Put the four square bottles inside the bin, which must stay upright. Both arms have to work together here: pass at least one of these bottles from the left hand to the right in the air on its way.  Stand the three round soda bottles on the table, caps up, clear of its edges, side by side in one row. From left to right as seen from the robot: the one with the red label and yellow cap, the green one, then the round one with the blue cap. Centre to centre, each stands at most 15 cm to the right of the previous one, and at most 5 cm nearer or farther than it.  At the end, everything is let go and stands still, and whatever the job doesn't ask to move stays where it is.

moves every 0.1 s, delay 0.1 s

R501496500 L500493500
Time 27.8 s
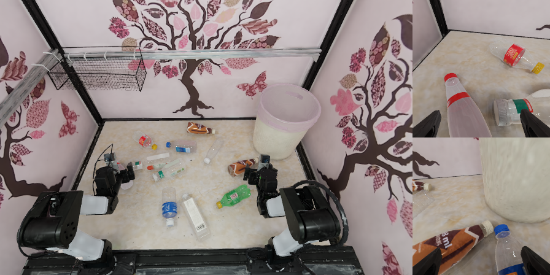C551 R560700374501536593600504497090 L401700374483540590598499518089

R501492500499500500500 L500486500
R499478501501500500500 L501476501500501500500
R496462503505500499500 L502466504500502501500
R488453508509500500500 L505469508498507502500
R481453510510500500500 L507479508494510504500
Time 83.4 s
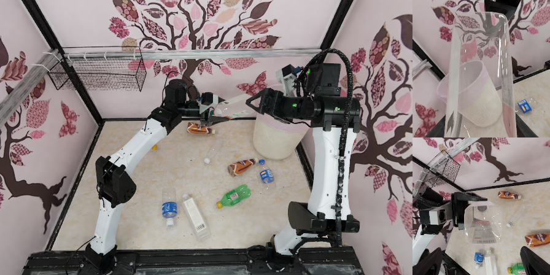C551 R541604368436548561574560530088 L522625386600509501497545411057

L499502499
L499502499
hold
L499497499
L499496499
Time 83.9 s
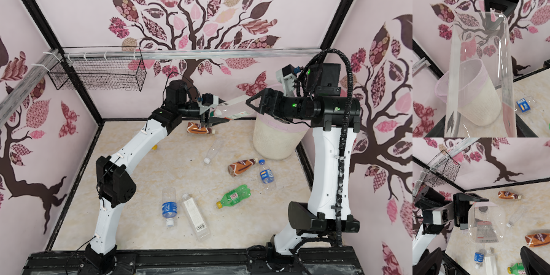C551 R541604368436548561574560530088 L522626386599510501497544410057

L499496499
L499496499
L499496499
L499496499
L499496499
L499496499
L499496499
L499496499
R499504504 L499496499
R497507507 L499496499
R493511513 L499496499
R489509516503501500500 L500496499
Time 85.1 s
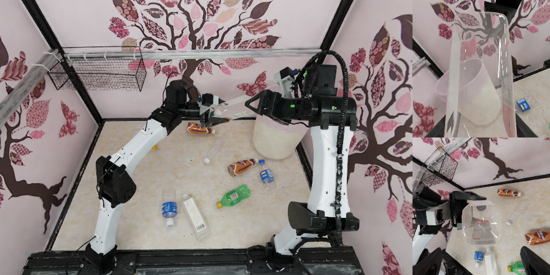C551 R541607369436550558574562528088 L522626386599510501497544410057

R492501512505502500500 L500497499
R492495511507503500500
R492489510508503500500
R491490509508502500500
R492491509507502500500
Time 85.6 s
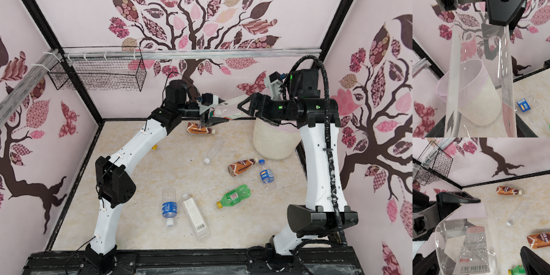C551 R536614374436552557574562527088 L522626386599510502497544410057

R495492507506502500500
R496491506506502500500
R496491506505502501500
R496493506505502501500
R495494506504502501500
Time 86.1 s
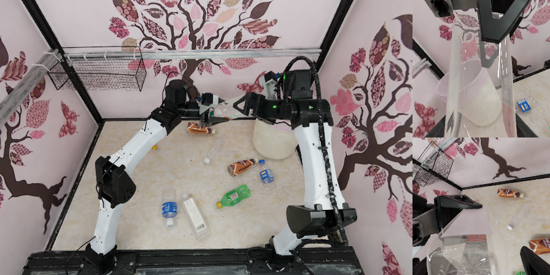C551 R534615377436551558574561528088 L522625386599510502497545411057

R496494506504502500500
R497490504505502500500
R499490503505502500500
R501491502504502501500
R501491502504501501500
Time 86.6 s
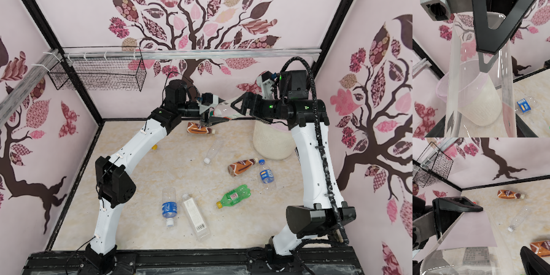C551 R532616379437551558574561528088 L522625386599510502497545411057

R501491501504501501485
R501490500504501501485
R501491500503501500491
R501493499
R501494498
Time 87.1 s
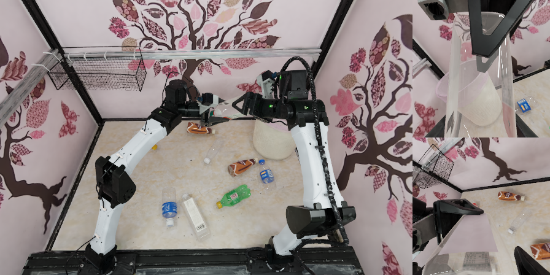C551 R532615379437550559574561528074 L522625386599510502497545411057

R501494498
R500494498502500500467
R500495499502500500467
R502497500501501500482
R501500501500501500486
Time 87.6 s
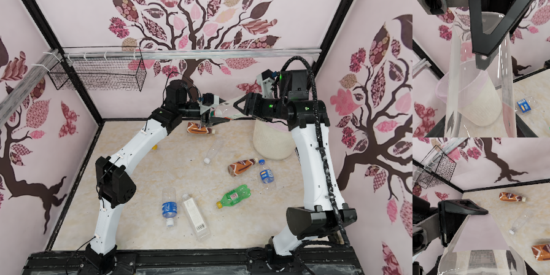C551 R531614378436548560574561530056 L522625386599510502497545411057

R501500501500501500486
R501500501500501500487
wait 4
L500501499500501500533
L500501499500501500533
L500501500499501500524
hold
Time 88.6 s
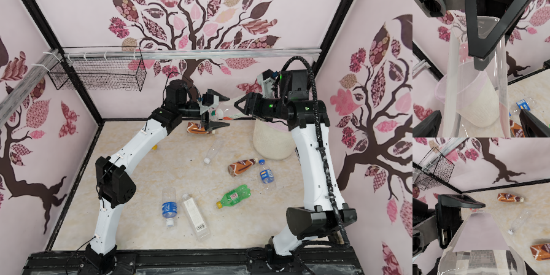C551 R532614379438549561575560528055 L522625385600510500496545411088

R498499499 L500502502
R498500499 L500502502
R498500499 L491499501
R498500499 L481495499
R506497502502500499490 L468490497
R513494505503503497490 L458486495
R515494506504503497490 L463487494
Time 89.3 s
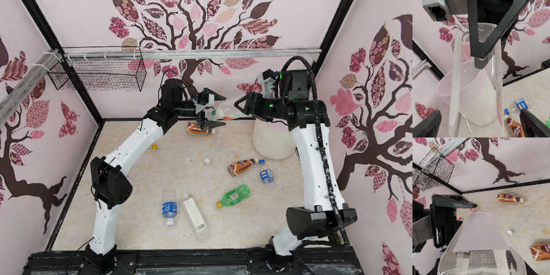C551 R533614379438549562575560528055 L517623385600509501496545411089

R523492510505506495490 L463494495497496502500
R529495514504508493490 L463502498493493504500
R533494516505509491490 L462509501489491505500
R537496519505510490490 L461510505488488505500
R540502521503511489490 L462513507487486506500
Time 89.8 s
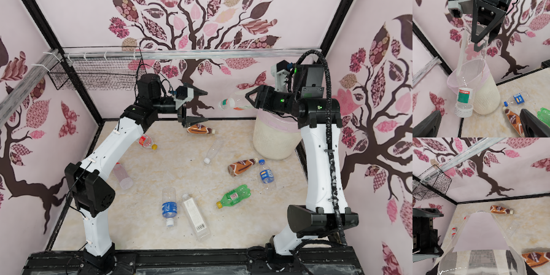C551 R542606382446544572580553528055 L501616383599510507503543410089

R541506522501512489490 L467515507486486506500
R543506523501512488490 L467518508485484506500
R544506523501513488490 L466521509483483506500
R539508520500511489490 L470522509484484505500
R540511521500511489490 L468522509484482505500
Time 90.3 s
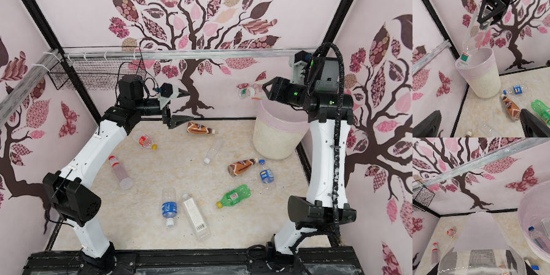C551 R557602388462542582589541519055 L487616384596516522516533407089

R542512522499511488490 L465524508483481506500
R534513520498509490490 L471522507485484505500
R535516522498509490490 L467522507485482505500
R534522523496509489490 L464526506483480505500
R537529527494509488490 L458531506481477506500
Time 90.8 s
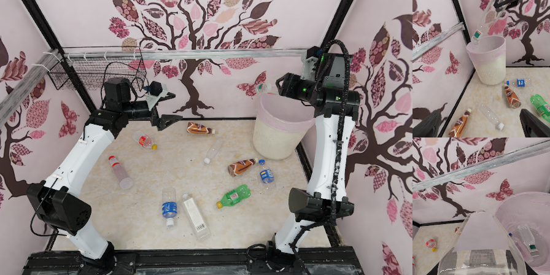C551 R568602393475543587594532511055 L477618385591522536531524408089

R537534532493509488490 L454531506481476506500
R533542533491508489490 L454531504482476506500
R530545531490507489490 L456532503482477505500
R523536525492505491490 L466530502484482504500
R521538524492504491490 L469529502485483504500
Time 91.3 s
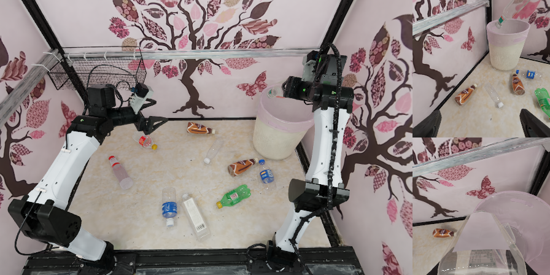C551 R579613403489551585598520501055 L460624385576535555555510417089

R520541525491504492490 L469530501486483504500
R519543526491504492490 L468530500486483504500
R518551528489504492490 L466529499486482504500
R517555528488504492490 L465527498486482503500
R516555526487504493490 L466528497486482503500
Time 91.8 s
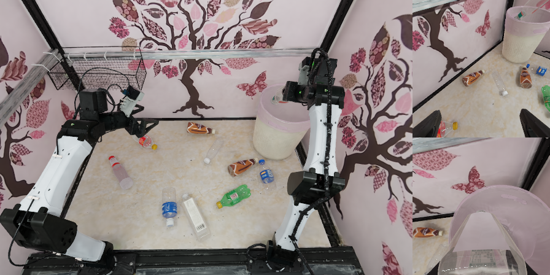C551 R584624410496559581599512496055 L449629384564544563569503428089

R514559525487503493490 L463531496486481503500
R511560524487502493490 L462532496485480504500
R508551520489502494490 L466530496486482504500
R507548519490501494490 L467529496487483504500
R506548518490501494490 L469529495488484503500
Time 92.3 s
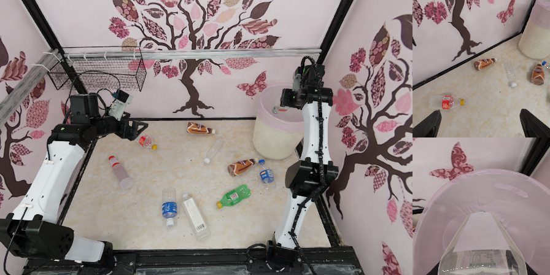C551 R588639417502568574600506492055 L437634382549553570583498444089

R506547516490501495490 L471528494488485503500
R505538512492501496490 L479523496491489502500
R504536510492501496490 L483520496492491502500
R504533509493501496490 L485520496492492502500
R503534510493501497490 L485520496492492502500
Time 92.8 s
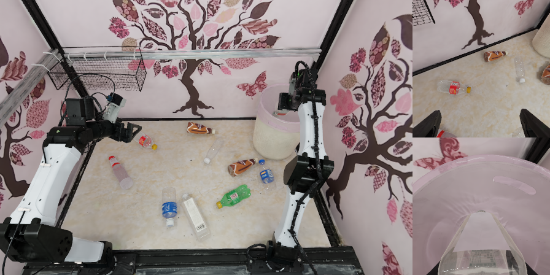C551 R589647420505571570600502491055 L430637381538559571589496455089

R503536510492500497490 L486519496493493502500
R502535508492500498490 L488518497493494501500
R502533507492500497490 L490517497494495501500
R502528506494500497490 L492516498495496501500
R501527506494500497490 L494515498495497501500
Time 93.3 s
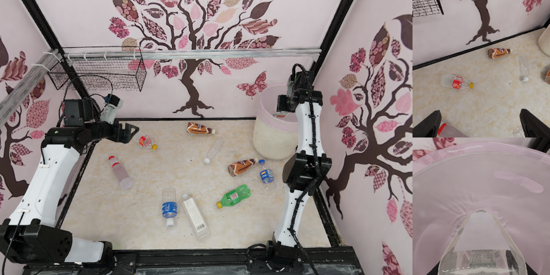C551 R590652422506573568600500491055 L427639380535561571591496459089

R501528507494500498490 L495514498495497501500
R501529505493501498490 L495514499496498501500
R501528505493501498490 L495513499496498501500
R501524504494500498490 L496512499496498501500
R501521503495500499490 L497508499497499501500
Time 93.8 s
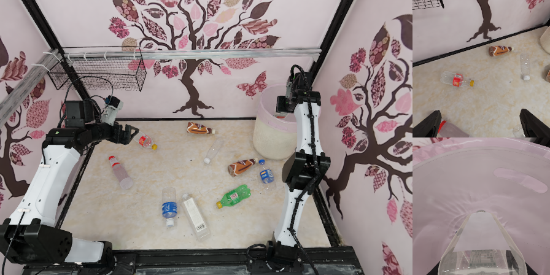C551 R590654423507574567600499490055 L426641380533563571592495461089

R501519502495500499490 L498505500
R501519502495500499490 L499504500
R501518502496500499490 L500503501
R500514501496500499490 L500502501
R499507500 L500502501
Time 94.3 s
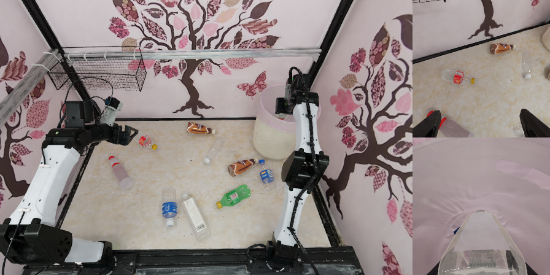C551 R591658424508576565600498490055 L426642379532564570592495462089

R499503499 L500502501
L500502502
R500498498 L501502502
R500497499 L501501502
R500497499
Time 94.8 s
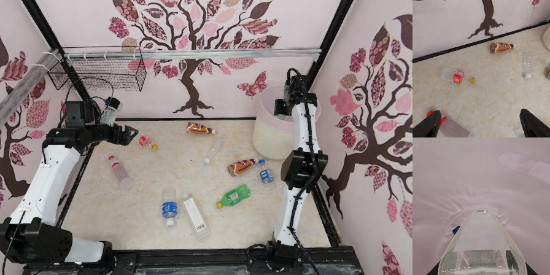C551 R590660424508577563600497491055 L426642380532564569592495462089

R500496499
hold
L500498500
L501498500
hold
L501498500
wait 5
R500499500501500500521
R500499500501500500521
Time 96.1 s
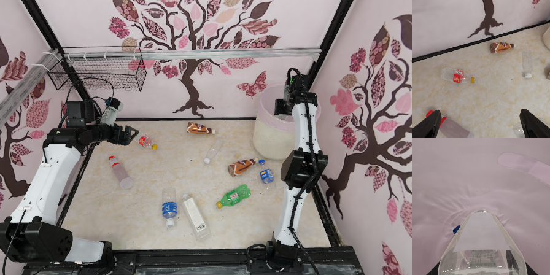C551 R590660424508577563600497491058 L426643380532565569592495462089

R500499500501500500515
hold
hold
hold
R500497499
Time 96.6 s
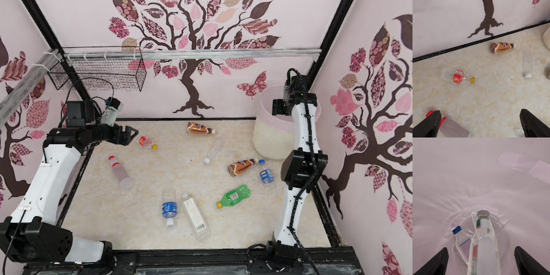C551 R590661424508577563600497491075 L426643380532565569592495462089

R500494499
R500494499
R500495499
R500497499
R500501500
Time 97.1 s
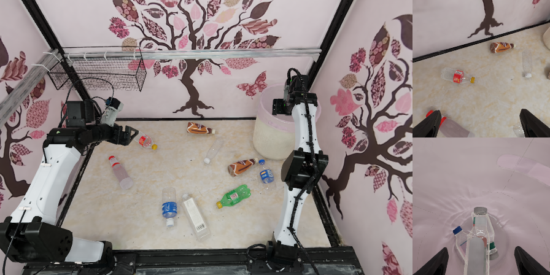C551 R590659424508577564600497491075 L426643380532565569592495462089

R500502500
R500502500
R501502500
R500502500
R501502500
R500502500
R500502500
R500502500
R500502500
hold
R500502500
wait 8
R502494499501501500500
R503486497503501501500
R503470493506501501500
R502455489510501502500
R494437479512502502500
R485423470515502503500
R473434466511500502500
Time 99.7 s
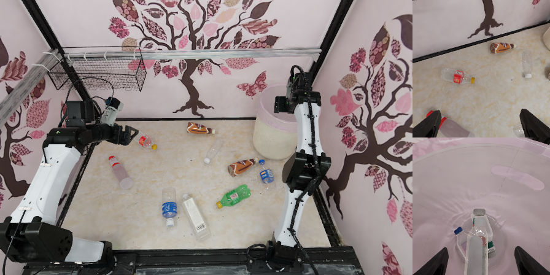C551 R591654422509574566599497490075 L426643380532564569592495462089

R466455467506499502500
R459476472501498502500
R470496483497498502500
R473503483495499502500
R473502479495500501500
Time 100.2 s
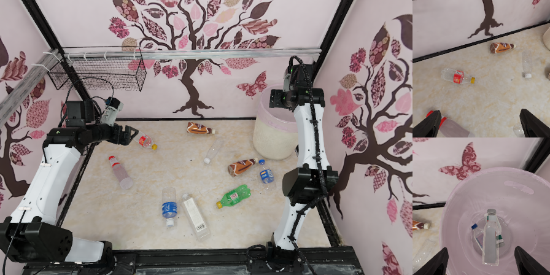C551 R578634411505567574600500493075 L426643380532564569592495462089

R467500473495500500500
R472493477
R471492477498499500500
R473497477497499500500
R469505474495499499500
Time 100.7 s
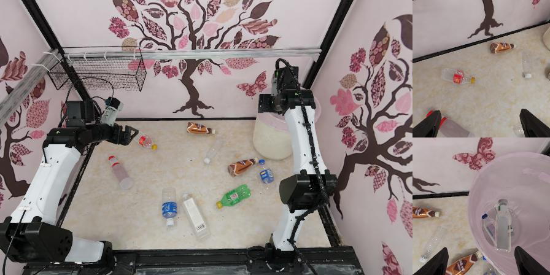C551 R566635404502571570600500497075 L426642380532564569592495462089

R475505479495499499500
R474505479496499499500
R475506478495499499500
R471510474494499499500
R476505479496499500500
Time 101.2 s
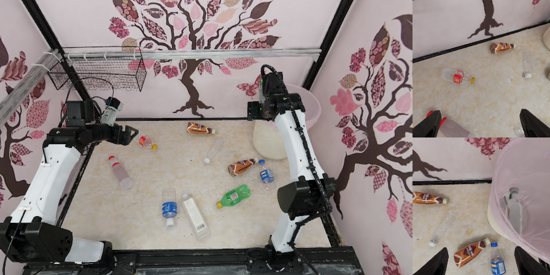C551 R554639396500577564600498502075 L426642380532564569592495462089

R477508479495499500500
R478511478495499499500
R473515474493498499500
R478511479495498499500
R479511479495499499500
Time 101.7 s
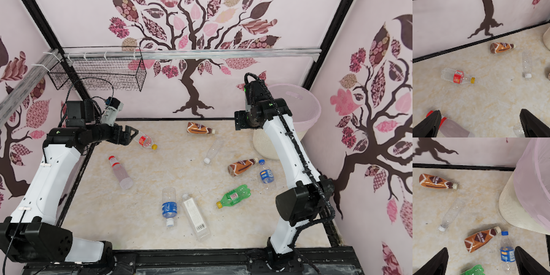C551 R541645389497582558600498508075 L426642380532564569592495462089

R480513478495499499500
R475517474494498499500
R480512479495498499500
R481512479495499499500
R481513478495499499500
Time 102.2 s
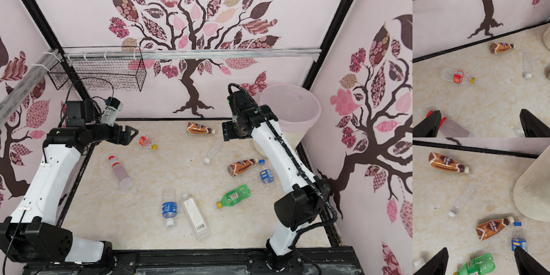C551 R532651381495586551599498514075 L426642380532564569592495462089

R477519473493498498500
R481514478495498499500
R483514478495498499500
R483515477495499499500
R478518473494498498500
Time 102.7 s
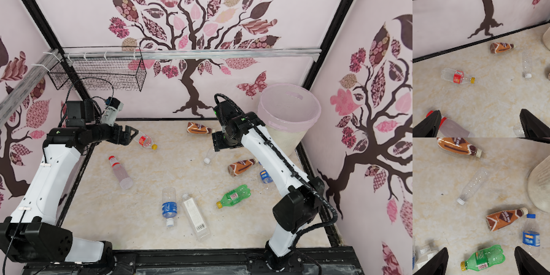C551 R522659373493590543598498520075 L426642380532564569592495462089

R481513479496498499500
R483514478496498499500
R484517477495498499500
R479520474494497498500
R482513480496498499500
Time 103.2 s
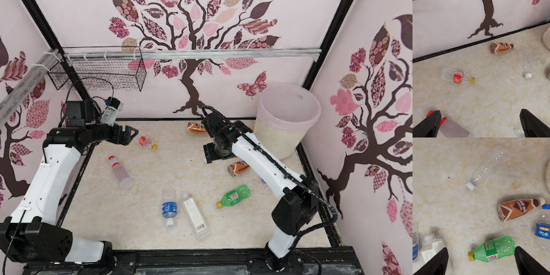C551 R514667364493593535597497525075 L426642380532564569592495462089

R481514480496498500500
R482520478495498499500
R478526472493497499500
R481519478494497499500
R481519478494498499500
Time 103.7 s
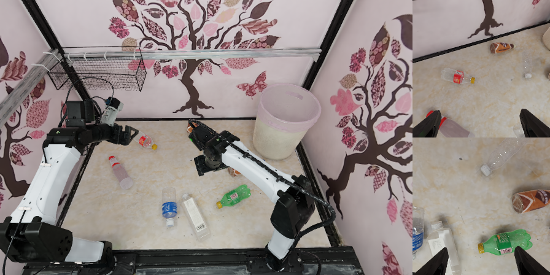C551 R506673355493595529595497532075 L426642380532564569592495462089

R481523477494498499500
R479531472492497498500
R482527476492497498500
R482526477493498498500
R482527475493498498500
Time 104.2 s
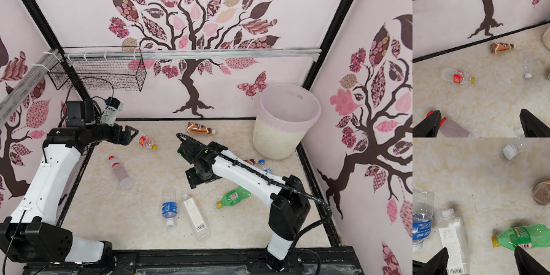C551 R499679346492597524593499537075 L426642380532564569592495462089

R480531469492497497500
R483527474493497497500
R486525478493498497500
R489522480494499498500
R489522480494498498500
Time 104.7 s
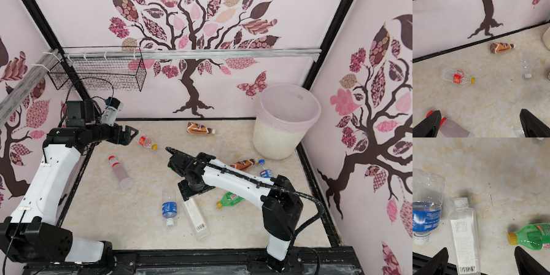C551 R491687337492598517591500542075 L426642380532564569592495462089

R490522479494498497500
R492519483495499497500
R495517486496500497500
R497515488496500497500
R498515488496500497500
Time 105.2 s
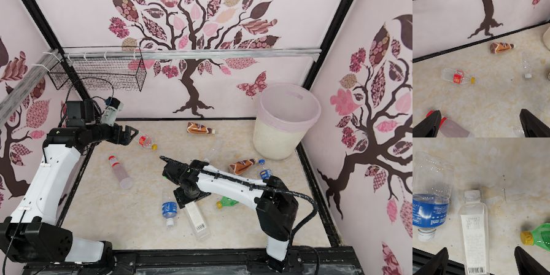C551 R488691331491599514589502545075 L426642380532564569592495462089

R498515489496499497500
R499515488496499496500
R499515488496499496500
R499514489496500496500
R501512492496500496500
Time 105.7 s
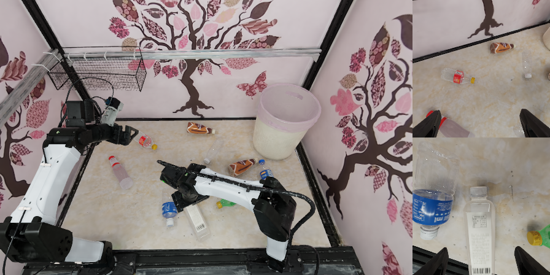C551 R486693329491599512589502546075 L426642380532564569592495462089

R502510494497500496500
R503509495497500497500
R503508495497500497500
R503508495497500497500
R503508495498500497500
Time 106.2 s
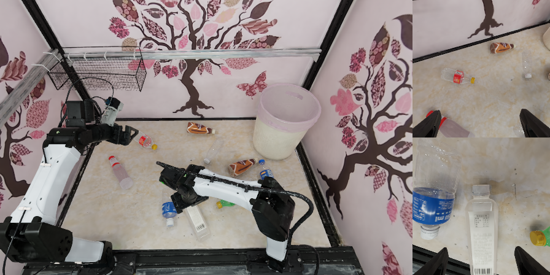C551 R485694328491599511589502546075 L426642380532564569592495462089

R503506496498500497500
R503503497
R502501499
hold
hold
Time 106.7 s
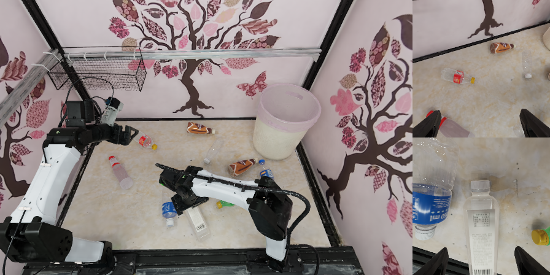C551 R486696327494599509589501546075 L426642380532564569592495462089

hold
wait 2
R500506501
R499514501
R499522502500499500500
R499528503
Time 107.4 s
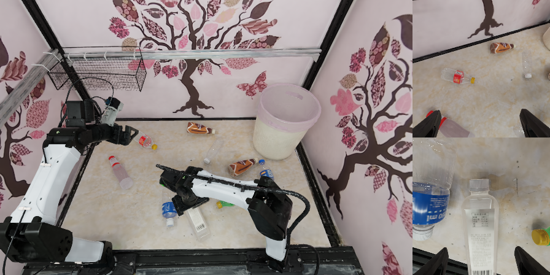C551 R487698327495599509589500546075 L426642380532564569592495462089

R497529504
R495525505502499502500
R494519505502498503500
R494515505502498503500
R494513505502499503500
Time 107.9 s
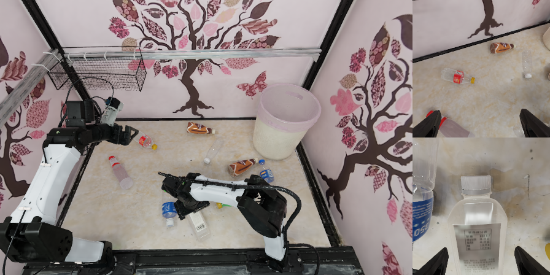C551 R487708326497600508589499546075 L426642380532564569592495462089

R495513504501499503500
R496512504
R497509503
R497508503
R498509503
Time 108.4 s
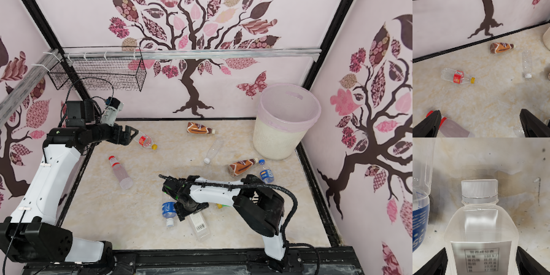C551 R486712327495600508589501546075 L426642380532564569592495462089

R499510503
R499508503
R499505503
R499503503
R500502503
